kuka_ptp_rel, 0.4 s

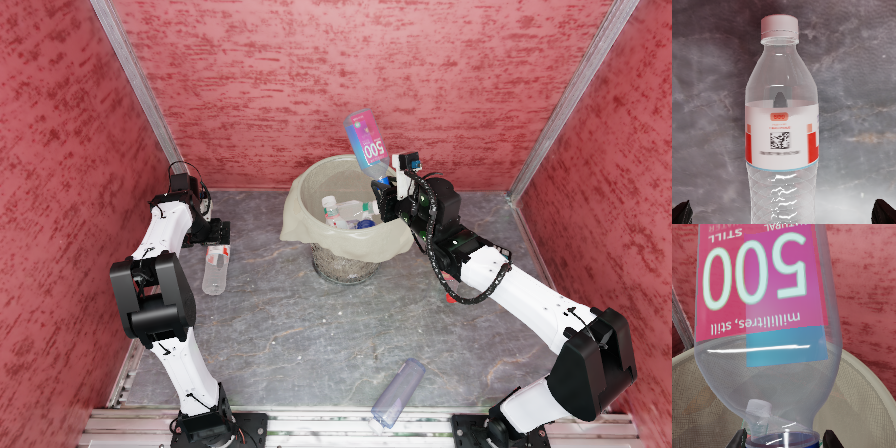R joints 32 90 74 7 3 6, 440 -48 345, 87 46 -15, 46 -89 -7, 31. L joints 14 112 95 -54 1 8, 435 404 122, 30 5 -95, 9 -100 -2, 89. Camera -112 55 880, 63 0 -78, 1 -100 0

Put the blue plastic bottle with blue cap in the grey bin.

R: PTP_REL {A1 2.82, A2 2.42, A3 -0.24, A4 3.13, A5 1.54, A6 -1.45}
R: GRIP(0.0)
L: PTP_REL {A1 0.20, A2 0.10, A3 -0.23, A4 0.21, A5 0.19, A6 0.15}
L: GRIP(89.6)
